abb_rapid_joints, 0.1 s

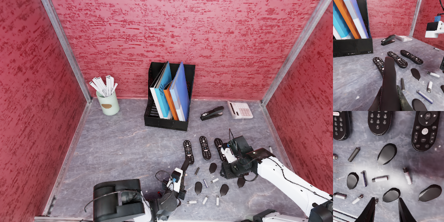R joints 21 72 45 -51 -8 11, 216 -203 88, 16 19 -97, 19 -97 -16, 35. L joints -76 103 18 73 -48 -13, 204 1 110, 87 -47 -13, -46 -88 7, 20. Camera -111 81 910, 65 -1 -76, -1 -100 1
T_ROB_R: MoveAbsJ [20.7,71.9,45.4,-50.7,-8.0,11.0], vmax, fine, tool0;
T_ROB_R: g_MoveTo 34.6;
T_ROB_L: MoveAbsJ [-76.1,102.9,18.1,73.3,-47.5,-12.6], vmax, fine, tool0;
T_ROB_L: g_MoveTo 20.2;

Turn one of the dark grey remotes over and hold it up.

T_ROB_R: MoveAbsJ [14.6,68.2,34.8,-37.3,-7.5,-12.5], vmax, fine, tool0;
T_ROB_R: g_MoveTo 25.7;
T_ROB_L: MoveAbsJ [-76.0,103.5,17.6,74.9,-47.1,-52.3], vmax, fine, tool0;
T_ROB_L: g_MoveTo 0.0;
